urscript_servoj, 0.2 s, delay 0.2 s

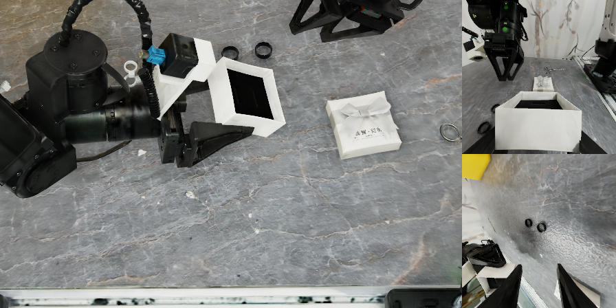R joints 9 112 77 -54 -39 -2, 339 -143 81, -8 62 -78, 17 -76 -63, 49. L joints -43 111 28 69 34 8, 230 -46 89, 19 -96 -21, -98 -19 0, 68. Camera -113 -55 692, 42 2 -91, 0 -100 -2
servoj([0.1533, 1.9553, 1.3483, -0.9372, -0.6765, -0.0385]) # right
rq_move(122) # right
servoj([-0.7452, 1.9451, 0.4903, 1.2046, 0.5849, 0.1330]) # left
rq_move(71) # left

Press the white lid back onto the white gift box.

servoj([0.2892, 1.7729, 1.2250, -0.9876, -0.2685, 0.1227]) # right
rq_move(59) # right
rq_move(82) # left
